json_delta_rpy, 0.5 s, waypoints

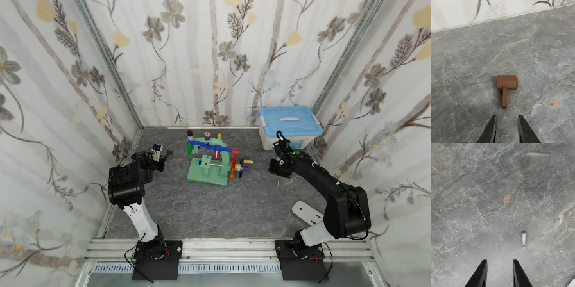R 331 -253 111, 34 -7 -94, -31 -95 -4, 27. L 459 366 47, 83 -28 -49, -33 -94 -3, 23. Camera -126 60 897, 63 0 -78, 0 -100 0

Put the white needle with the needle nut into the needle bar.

{"right": {"position": {"x": -10.1, "y": -32.6, "z": -33.3}, "rotation": {"roll": 1.9, "pitch": 13.9, "yaw": 1.6}}, "left": {"position": {"x": 0.0, "y": 3.6, "z": -5.0}, "rotation": {"roll": 0.8, "pitch": 0.5, "yaw": 1.1}}}
